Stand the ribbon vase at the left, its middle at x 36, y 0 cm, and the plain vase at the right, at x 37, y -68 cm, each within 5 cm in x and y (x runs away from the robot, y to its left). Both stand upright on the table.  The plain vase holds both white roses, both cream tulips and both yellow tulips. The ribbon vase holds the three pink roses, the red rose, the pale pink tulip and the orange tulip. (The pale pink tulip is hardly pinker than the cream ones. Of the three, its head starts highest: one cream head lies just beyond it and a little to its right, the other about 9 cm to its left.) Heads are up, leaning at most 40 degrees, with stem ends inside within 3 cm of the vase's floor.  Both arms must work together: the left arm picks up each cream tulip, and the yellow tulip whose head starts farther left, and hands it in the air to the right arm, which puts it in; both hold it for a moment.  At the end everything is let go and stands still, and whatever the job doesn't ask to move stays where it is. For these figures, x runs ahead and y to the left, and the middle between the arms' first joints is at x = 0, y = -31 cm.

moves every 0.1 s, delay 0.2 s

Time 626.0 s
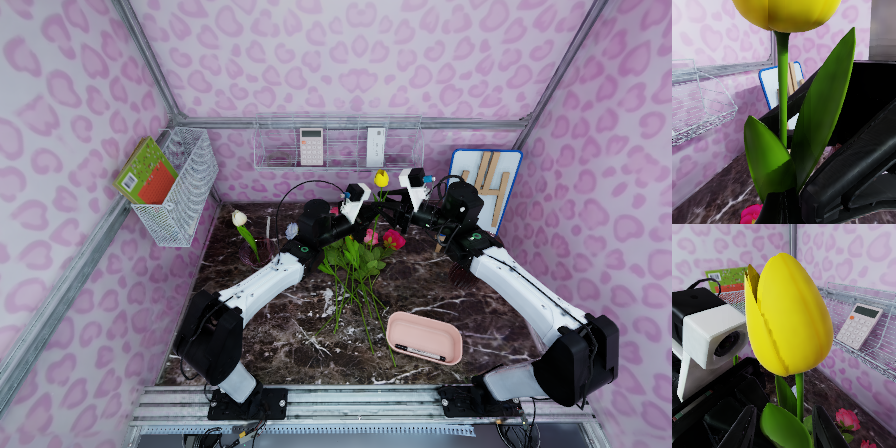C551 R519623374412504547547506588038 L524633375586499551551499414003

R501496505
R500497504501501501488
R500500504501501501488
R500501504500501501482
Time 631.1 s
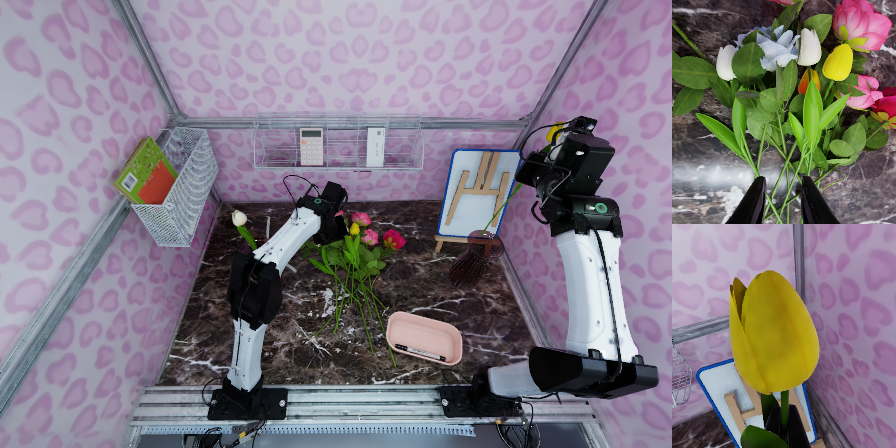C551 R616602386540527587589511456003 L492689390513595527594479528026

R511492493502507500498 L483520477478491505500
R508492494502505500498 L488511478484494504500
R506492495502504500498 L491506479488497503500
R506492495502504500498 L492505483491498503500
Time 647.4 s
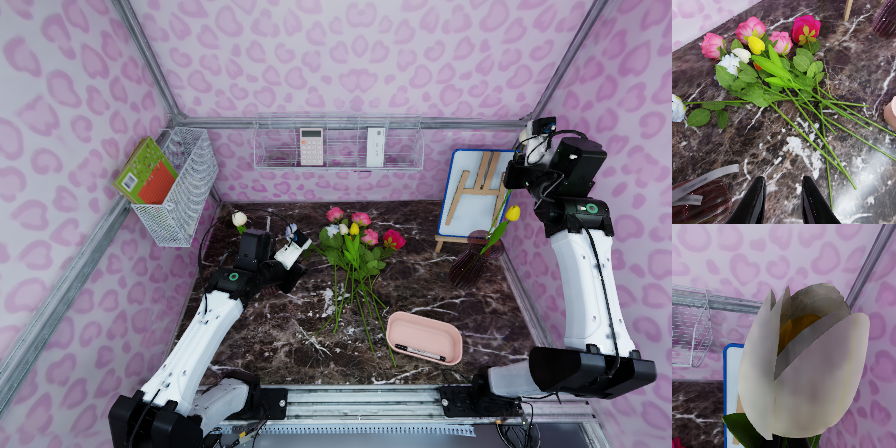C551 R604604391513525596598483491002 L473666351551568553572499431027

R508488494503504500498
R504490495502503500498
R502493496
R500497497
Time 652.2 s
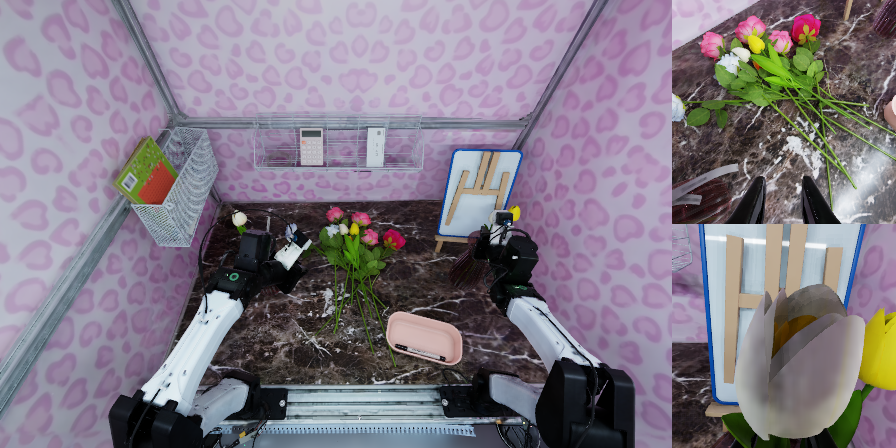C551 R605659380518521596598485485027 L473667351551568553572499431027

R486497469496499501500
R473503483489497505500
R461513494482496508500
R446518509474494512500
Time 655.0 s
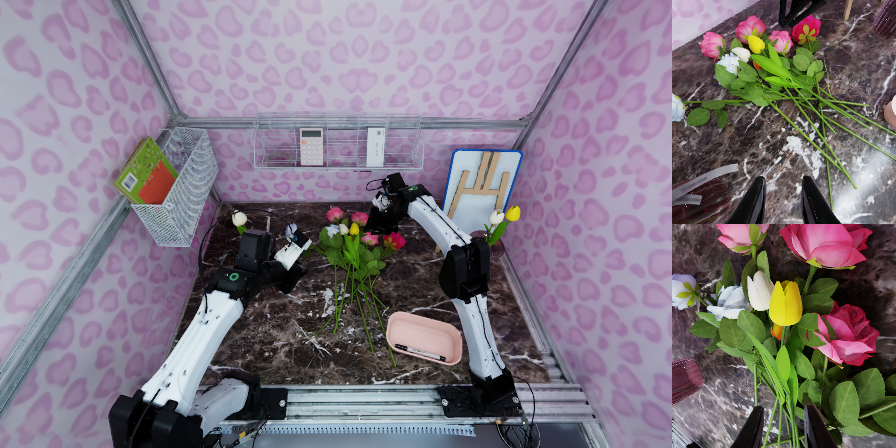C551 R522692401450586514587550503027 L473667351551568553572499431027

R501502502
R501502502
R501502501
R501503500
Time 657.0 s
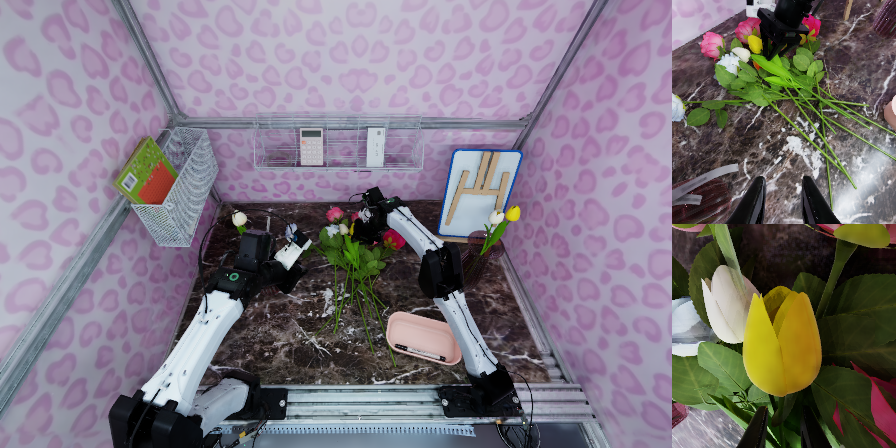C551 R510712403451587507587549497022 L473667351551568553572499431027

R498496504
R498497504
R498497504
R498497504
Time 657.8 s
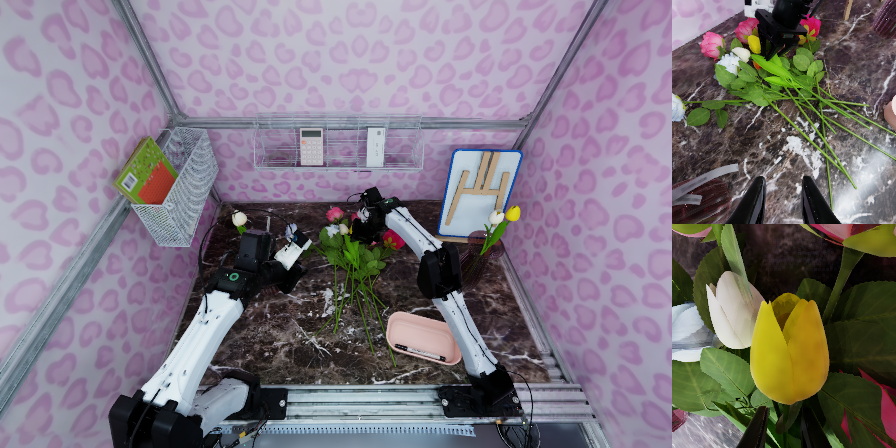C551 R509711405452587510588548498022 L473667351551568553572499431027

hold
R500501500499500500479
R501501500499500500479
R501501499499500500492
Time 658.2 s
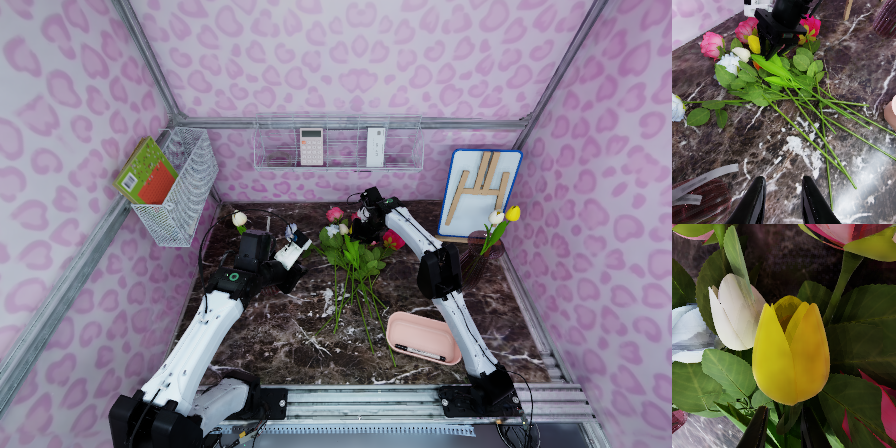C551 R509711405452587510588548498008 L473667351551568553572499431027

R502501496
R502493496500500500500
R502483496501500500500
R503471496504499500499
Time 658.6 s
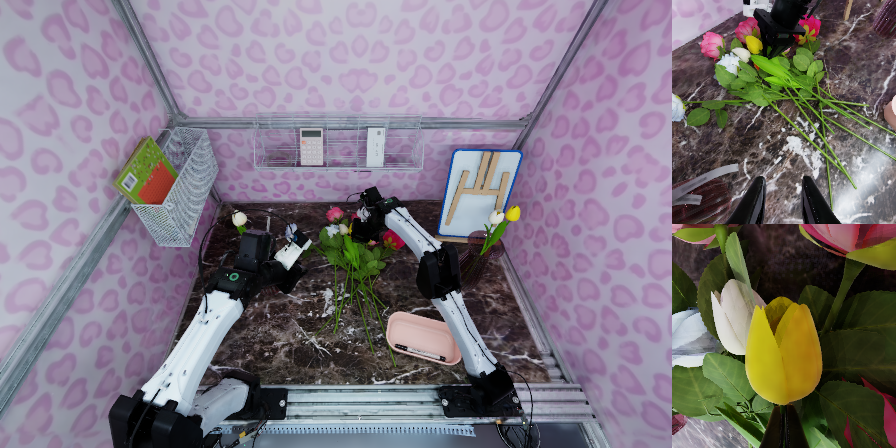C551 R509712405452587511587548497002 L473667351551568553572499431027

R503459496506499499499
R506456493506499500499
R507455492507499500499
R510462488507499501499
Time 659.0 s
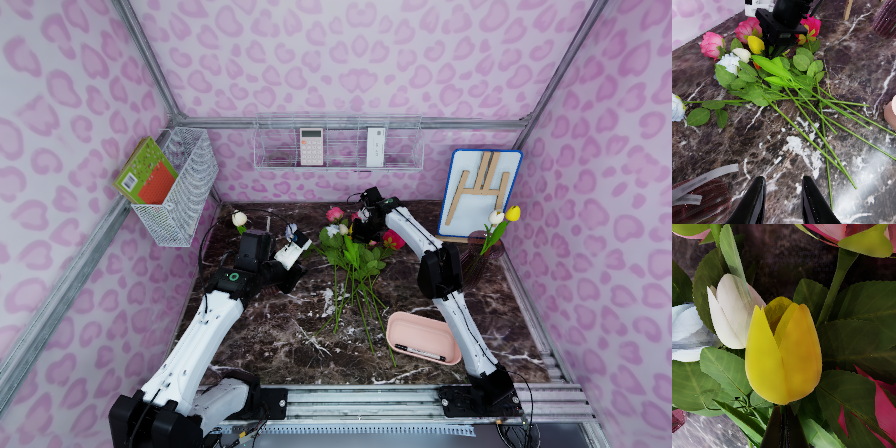C551 R510709404454588510588547497001 L473667351551568553572499431027

R511469488508499502499
R508475494508499502499
R503475504509498503499
R499476511510498503499
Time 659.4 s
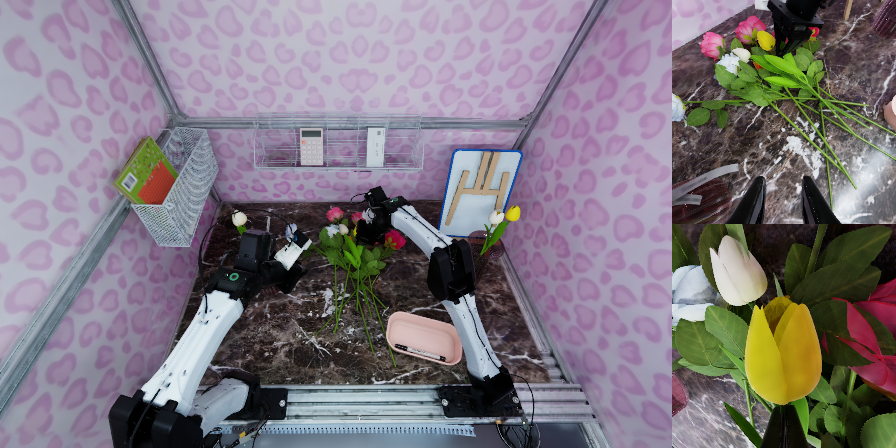C551 R514705396455589508589545495001 L473667351551568553572499431027

R500478509508499503499
R500479508507499502499
R501479506507499502499
R501480505506499502499
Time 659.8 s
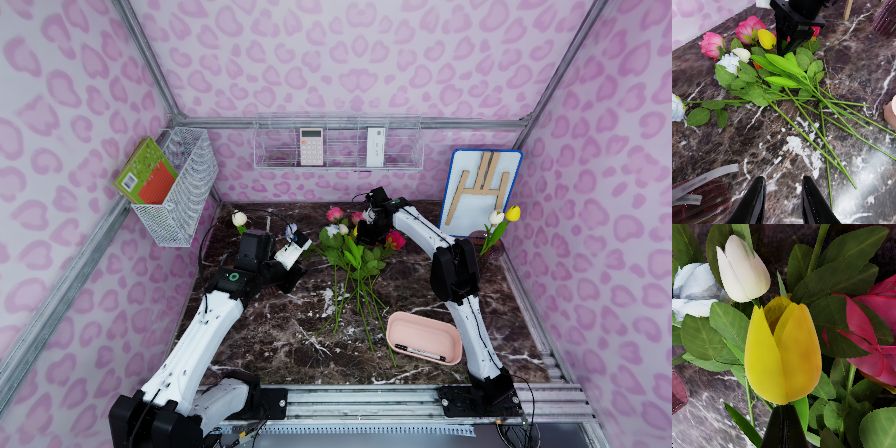C551 R514704398454588511589546497001 L473667351551568553572499431027

R501483504505499501499
R500491502
hold
R501504501
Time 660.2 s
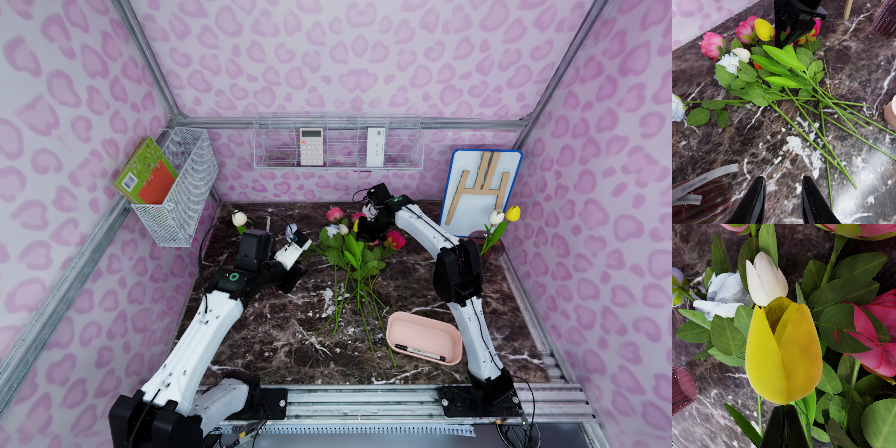C551 R513699399452587516588548501002 L473667351551568553572499431027

R500504500
R500504500
R500503500
R500503500
R500503500
R500503500
R500503500
R500503500
R506494499501501499499 L504503505497497500500
R512485498503501498499 L509506510495494500500
R524466496506502496499 L518512520489487499500
R535446493510503495499 L523513529487481499500
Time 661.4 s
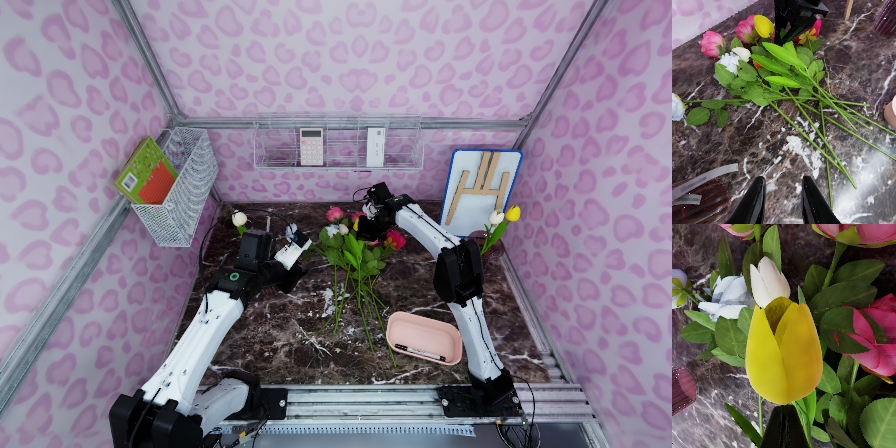C551 R514699399453587516588547502002 L474668351550570551573498432027

R543427492513504494499 L527514536484475498500
R547420491516504494499 L527515539483471498500
R548424490515504492499 L526516540481469498500
R549434488513504491499 L526517539480469499500
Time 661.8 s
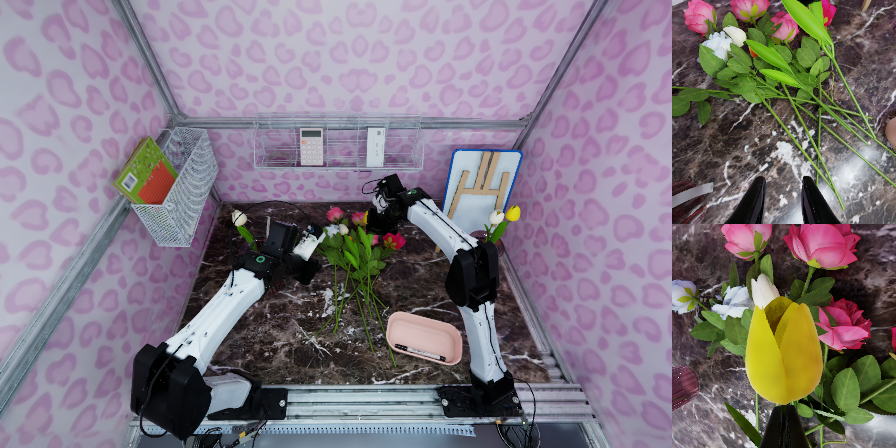C551 R524680399457586528590544504002 L484675360542579545583488445027

R549440487512504490499 L525520535478469499500
R549438488513504490499 L524523531476469500500
R550432488515504490499 L523526527475469500500
R551427487516504490499 L523528525474470501500
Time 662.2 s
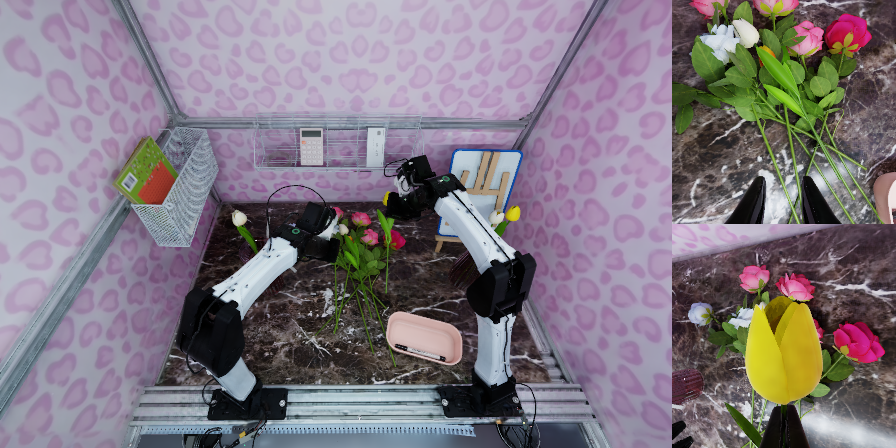C551 R538661397465584542593536505002 L495680375533585540593477472027

R552428486517504490499 L521529520473471502500
R553432485516504489499 L519529517473473502500
R554437484517504489499 L512526507475477503500
R555439485517505489499 L506523499478482503500
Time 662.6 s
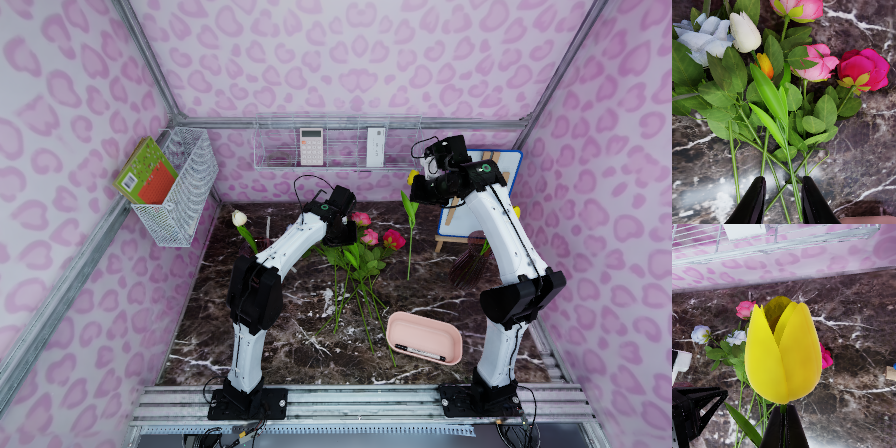C551 R554638396474577559596528506001 L506686388527591530596471502027

R557441484519505489499 L498518488482488504500
R557439485521505489499 L494512484486493504500
R559442484524506488499 L492510482489496504500
R560441487528506488499 L494509486492498504500
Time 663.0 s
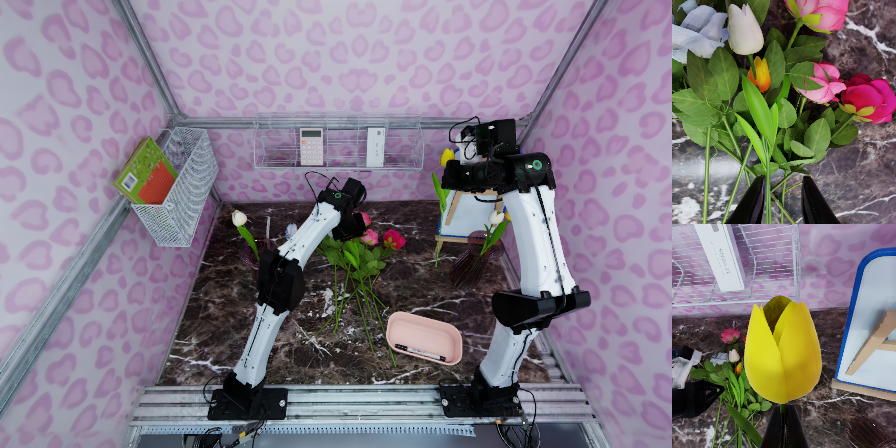C551 R572620392485567573598518504001 L509689392524595522594472519027

R559449490531505488499 L495510489494498503500
R556452495534505489499 L496509491494499503500
R542462500531502491499 L497508492495499503500
R527465505529500492499 L498507494496500502500
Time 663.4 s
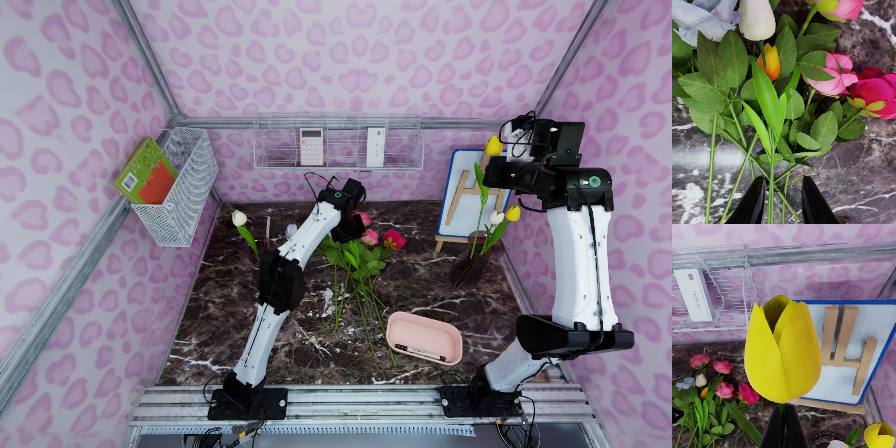C551 R594609386500550587600507496001 L508690390522596519594474521027

R511470508522497494499 L499505497
R501476507516496496499
R497479504511497498499
R497484502508497499499
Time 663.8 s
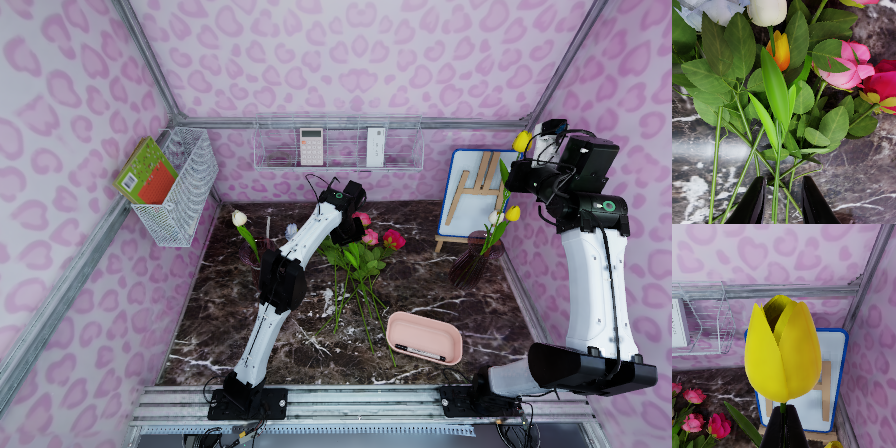C551 R601605387504534594600502495001 L508691388520597515595477522027

R497489500506498499499
R497490499505498500499
R498492499504499500499
R499494499503499500499
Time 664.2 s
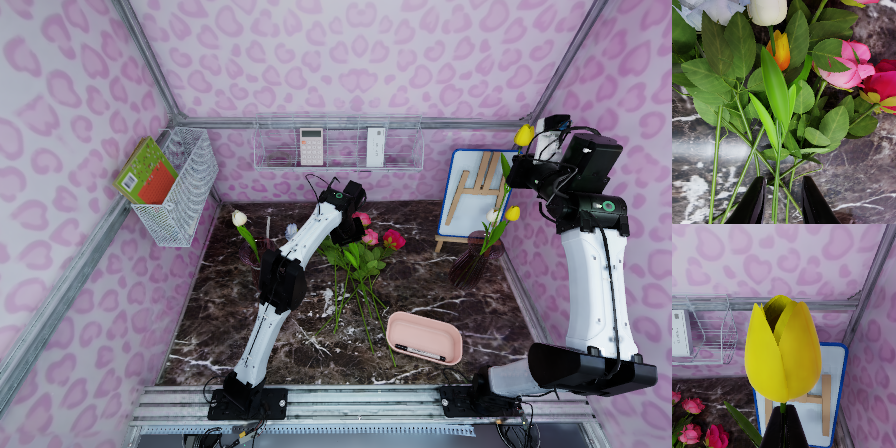C551 R601602388502529596600502497001 L508691388520597515595477522027

R500497499
hold
R500502500
R500502500
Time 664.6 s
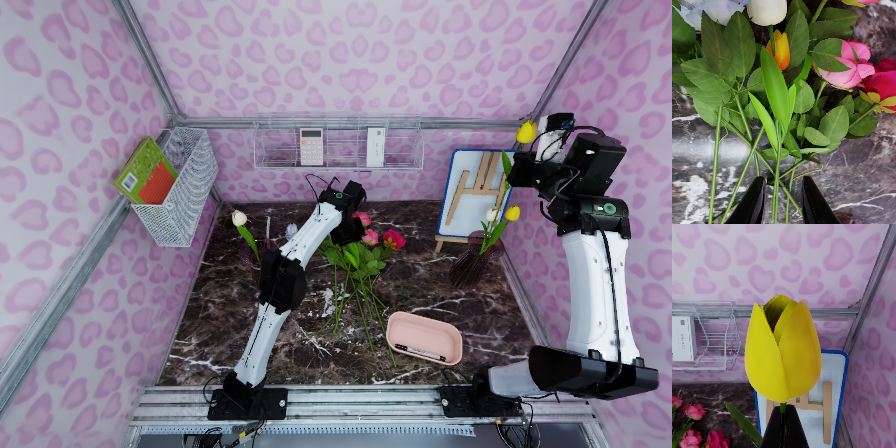C551 R600600387502526596600501498001 L508692388520597515595477522027

R500502500
hold
hold
hold
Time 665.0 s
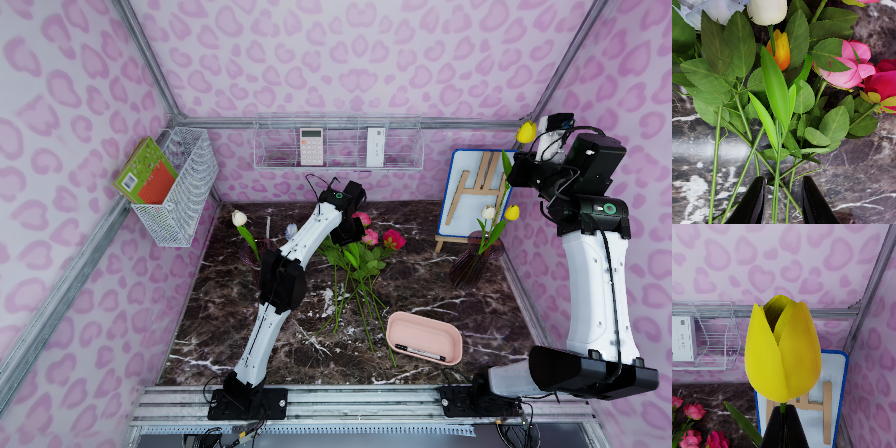C551 R600600387501526596600501498001 L508692388520597515595477522027

hold
hold
hold
R501514498 L502510501501500500495
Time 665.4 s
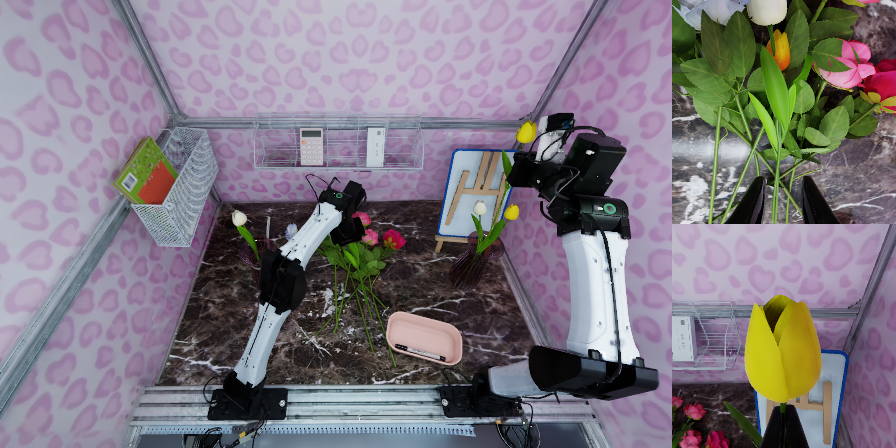C551 R600600387501526596600501498001 L508692388520597515595477522027

R502527495 L504521502501500500495
R502541492 L505533502500500501490
R503541491 L507534504501500500493
R504543491505500499499 L509530507501500500500
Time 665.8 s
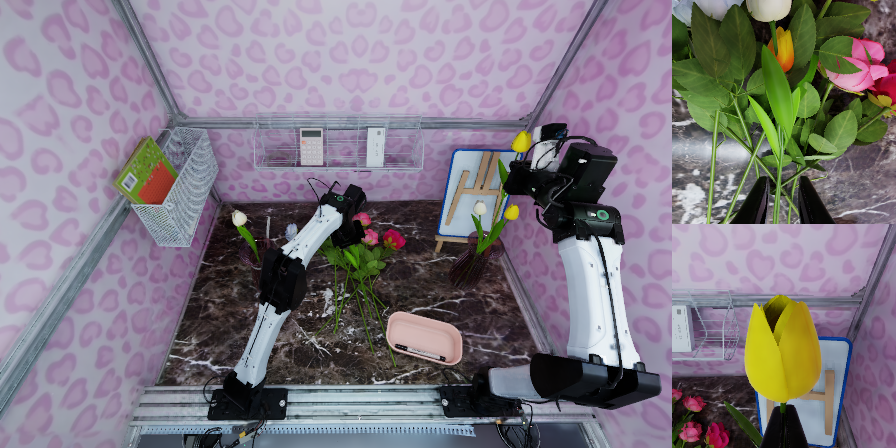C551 R601611385502532595600502497001 L508699388519597513595478523020

R504543492507499499499 L509531506499500501500
R504549493507499499499 L507530505
R504556493506499499499 L506525503498499502500
R504553494506499499499 L506515503
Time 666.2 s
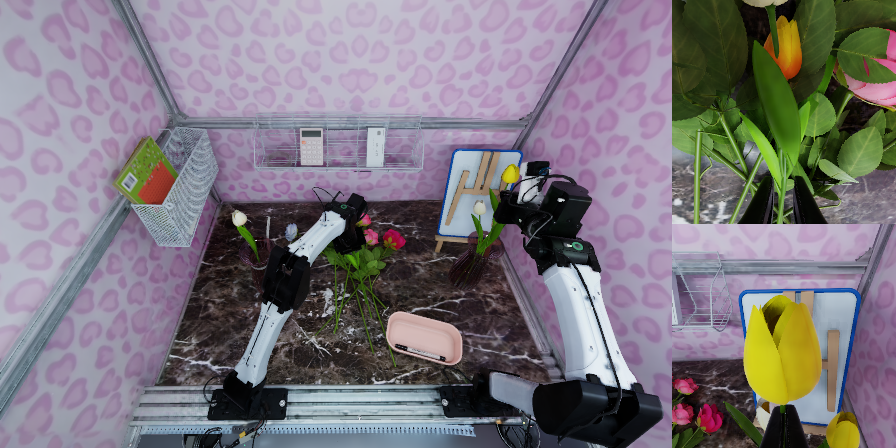C551 R602632381502532595600503497001 L510709389519598512595479522016

R504548494508499498499 L506509503500499500500
R503531496509499498499 L504504502
R502519498509499497499 L503500502
R502508500508499497499 L502498501
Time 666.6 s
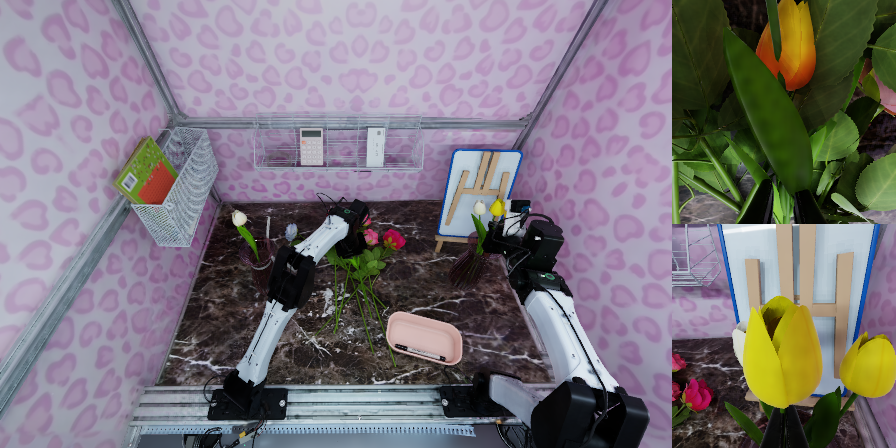C551 R603655376502534594600504496001 L511715390518598510595480523016

R502506500508499497499 L502498501
R502500501506499498499
R501497502505499498499
R502497502
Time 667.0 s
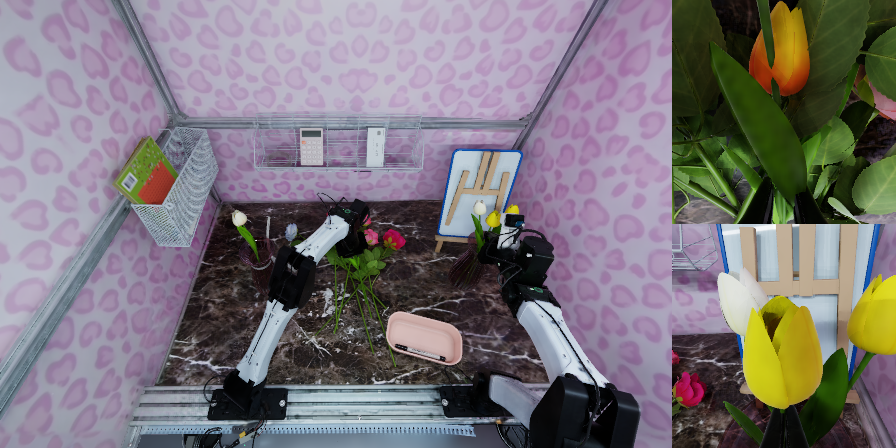C551 R603660375502529596600503497001 L511714391518598511595480523016

R501498502
R501499502
R501499502 L499500498
L499500498
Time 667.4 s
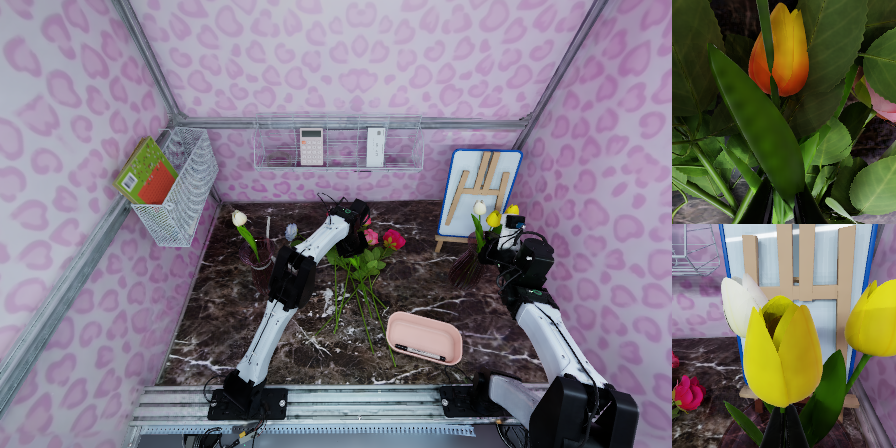C551 R603659376502527596600502497001 L512714391519598511595479523016

R500502501 L499501498
R500503501 L499500498
R500503501 L499500498
L498500499
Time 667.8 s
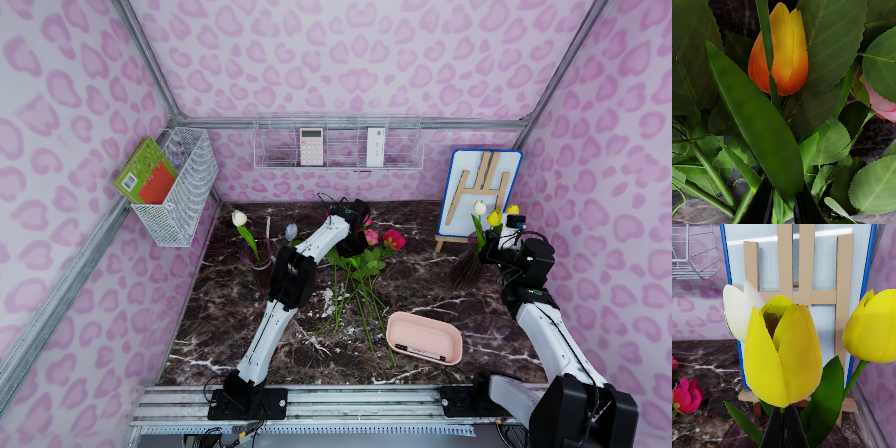C551 R604659376502526597600501497001 L512714391518598511595479523016

hold
hold
hold
R500499500500500500526 L499500500500500501484
R500498500500500500526 L499500501500500501484
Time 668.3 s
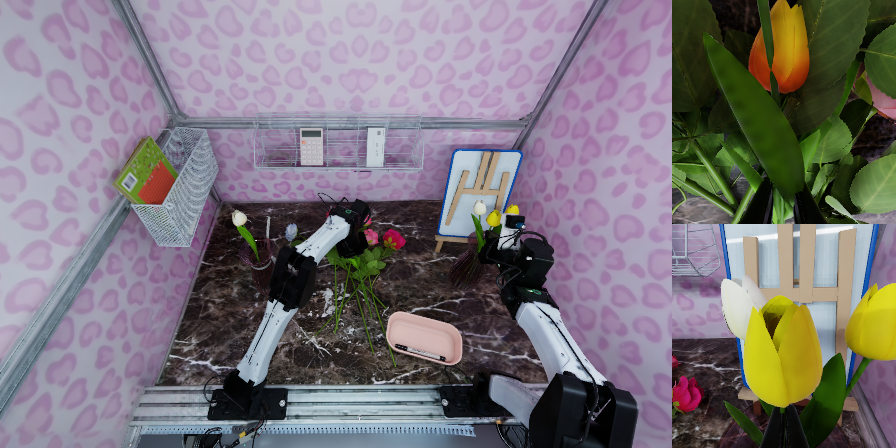C551 R604659376502526596600501498001 L512714390518598511595480523016

R500499500500500500519
L500500501
R500498488 L500491502
R499497475 L500483502502500500500
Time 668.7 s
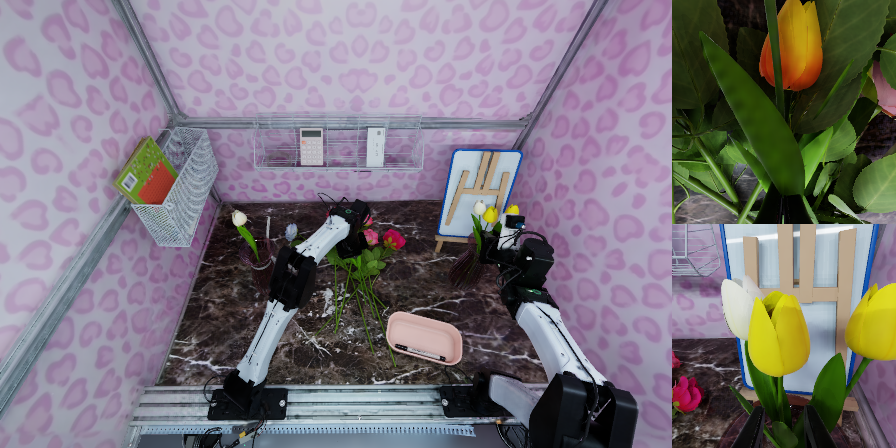C551 R604659376502526596600501498027 L511714390517598510595481524004

R495497463498498500500 L501472501
R489498458496495500500 L500467500503500501497
R477506464491488498500 L501470495
R467516469486482497500 L502479489
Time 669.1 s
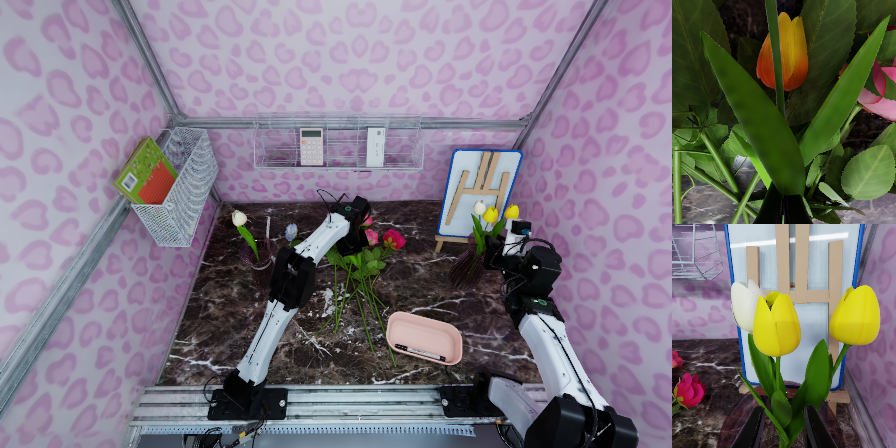C551 R604655367502523597600500498027 L512708391518598513595479523004

R456525476481475496500 L503489480
R449523479480470495500 L505489476
R445517482481467494500 L504486483
R441516483481465493500 L505478496506499497497
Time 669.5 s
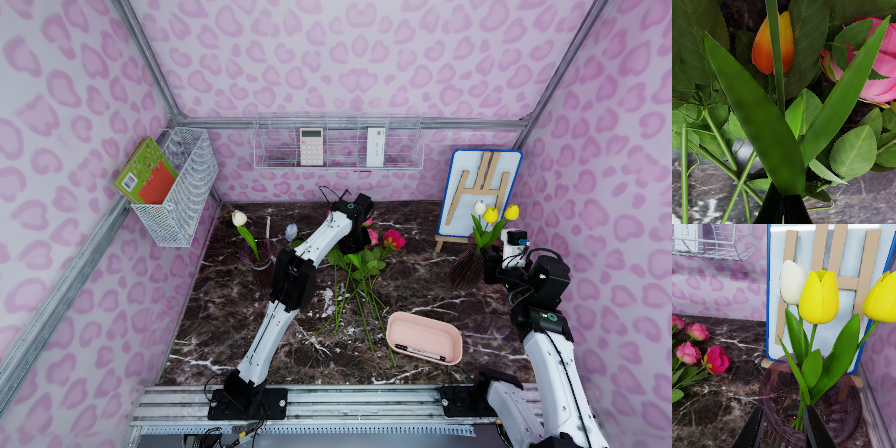C551 R595659360486535593599497516027 L512708385514599509596484523004

R442520483481465493500 L505475506508499495497
R444522482481465493500 L502478506506499496497
R447522482483467493500 L501481506505499497497
R450521482484467493500 L501482505505499497497
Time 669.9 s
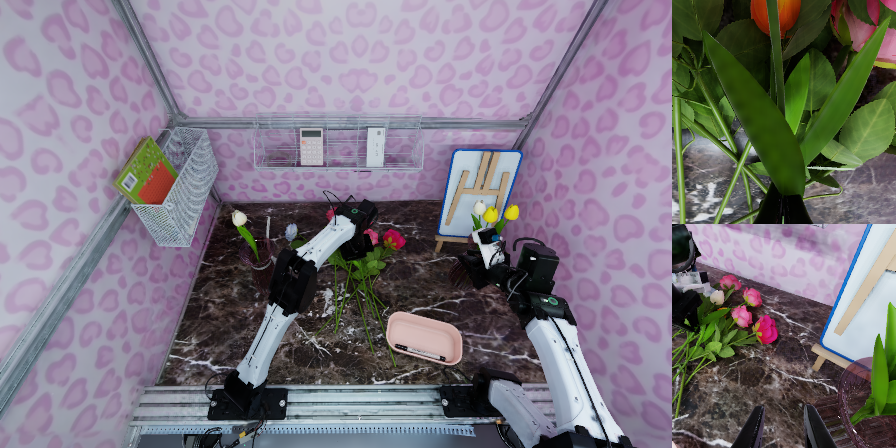C551 R578663358460551576587495549027 L514707383514599509596484522004

R459516483487473494500 L502482505505499497497
R468511485489478496500 L501485503504499497497
R480506486493486498500 L500493502
R487501488495491499500 L499503500
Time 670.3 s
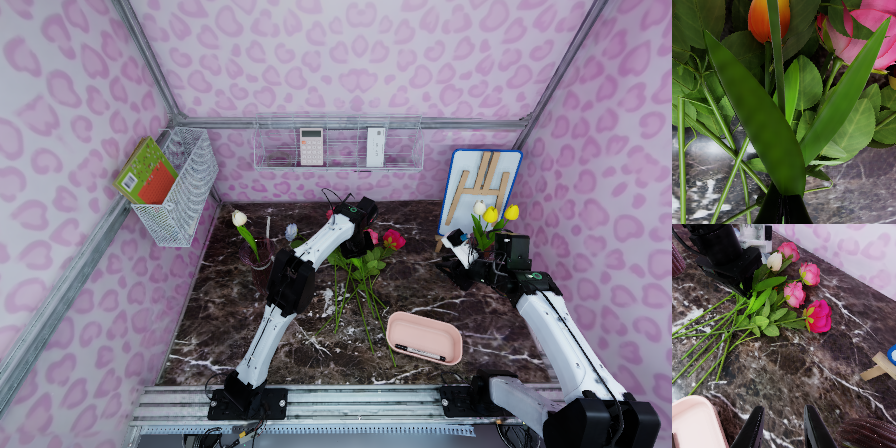C551 R566669356445563555569498572027 L514702384517597514596480522004

R492499490497495500500 L499508499
R493497492497496501500 L499508499
R493497493497497501500 L499507499
R494497493497497502500 L499507499
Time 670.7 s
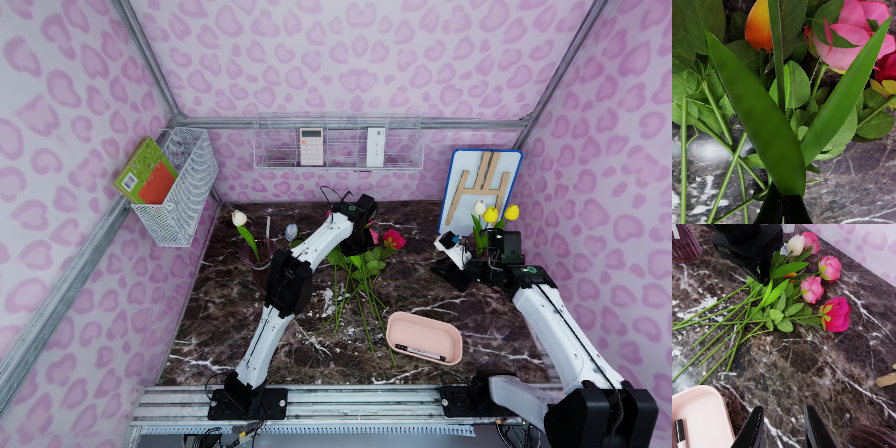C551 R564670354444565551566498576027 L514701384518597515595479522004

R495497494498497502500 L499506499
R497499496 L499506499
R498500498 L500505500
L500505500
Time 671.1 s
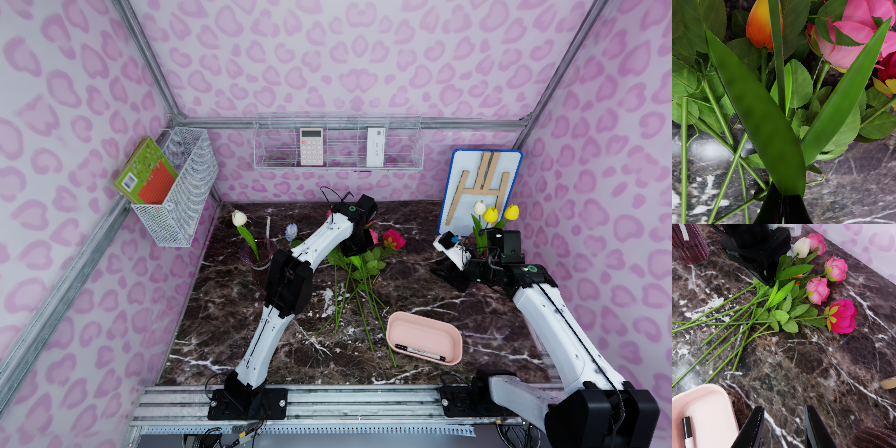C551 R563669353441565548563500577027 L514701384518597515595479522004

L500504500
L500504500
L500504500
L500503500
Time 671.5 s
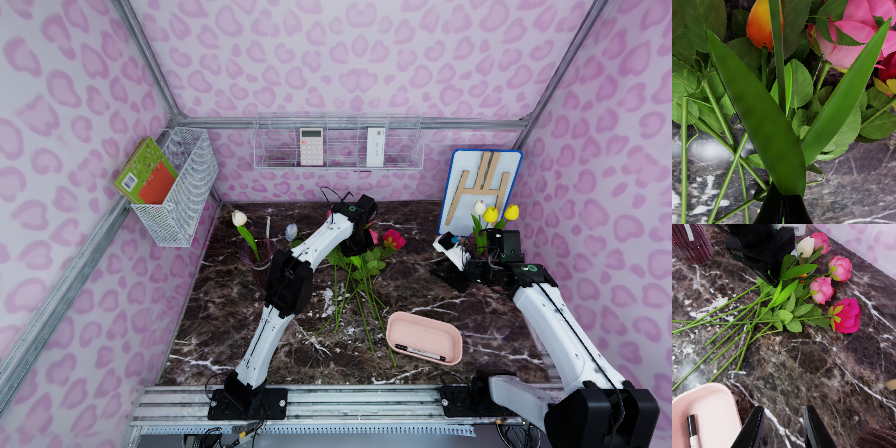C551 R562669352441566547563501578027 L514701384517597515595480522004

hold
hold
hold
hold
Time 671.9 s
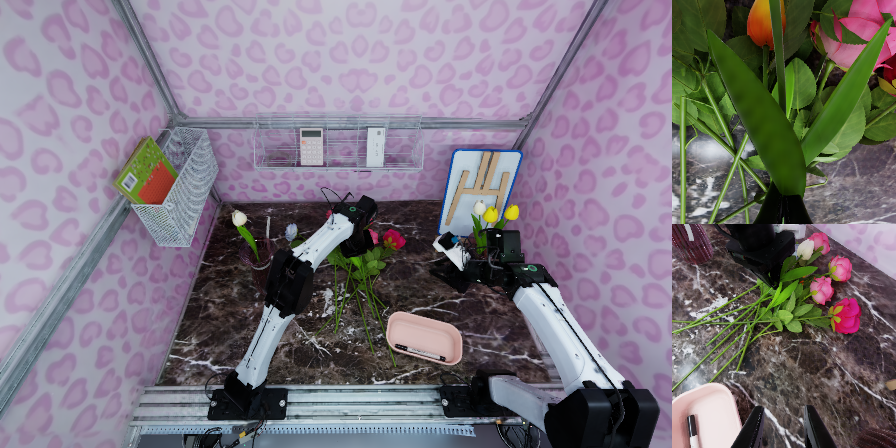C551 R562669352441566547563501578027 L514702384517598514595480522004

R495488504503500503500 L501493500504502499497
R489477507506499508500 L502488499508504498497
R478455513511497516507 L503474497516508496497
R470438518515495522507 L507451500525513493497
R463423522519494527508 L512429506534516489497
R461415523520493530505 L519421510539518486497
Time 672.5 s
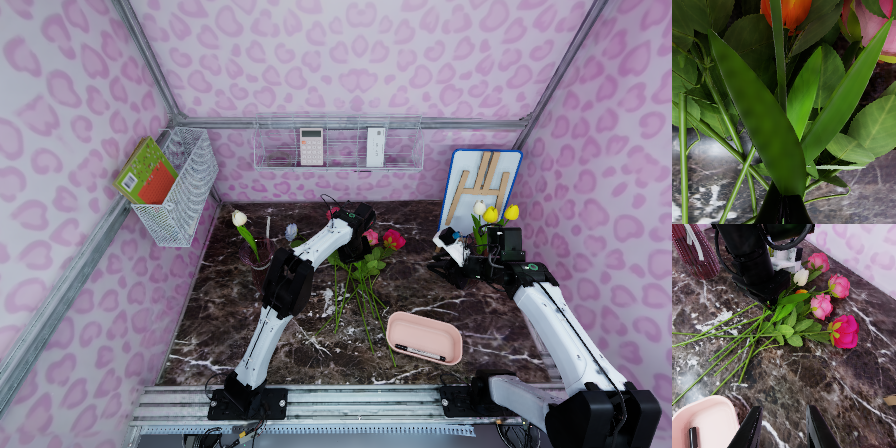C551 R558661355433555550561501580033 L511707380516598515596482519004

R461415523520492531500 L520425509540519487497
R463415524519492531500 L519432508539519488497
R470427520517493527500 L518434507538519488497
R477436516515495522500 L518432507539520488497
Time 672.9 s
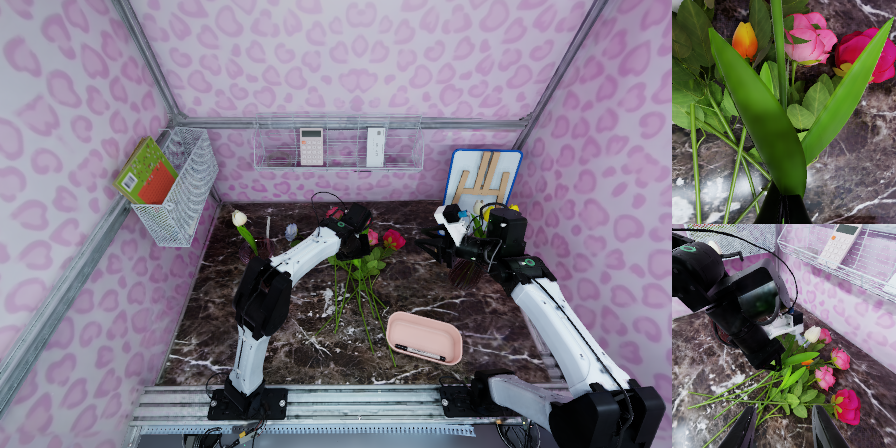C551 R545638362418525551553502585038 L514690379530587540595469495004

R488455509511498515500 L518427506540520487497
R495469504507500510500 L519424504540521486497
R500481502504501506500 L520422502540521485497
R501489502502502504500 L520421499540522485497
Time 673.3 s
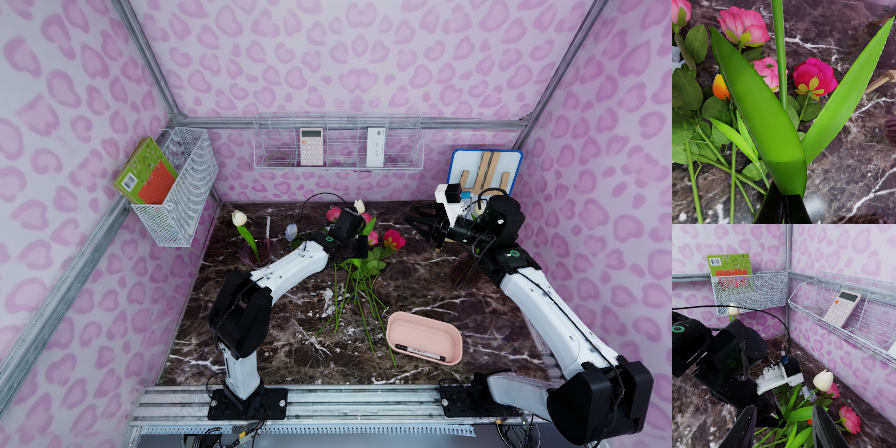C551 R539625366413505548548501588038 L515679379544570556590467471004

R501492502501502502500 L519420497540522485497
R501494502 L518419495540522485497
R501496502 L515417495540522484497
R501497502 L513417493541522484497
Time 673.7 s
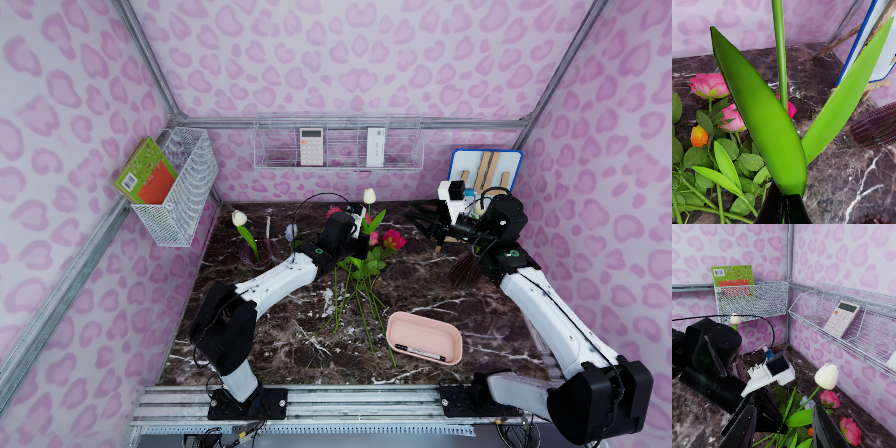C551 R539623366412503548548501588038 L520667378562547563578470445004

R502498501 L512418490540521484497
R502499502 L511419487539521485497
L509426485535519486497
L507434485531516488497
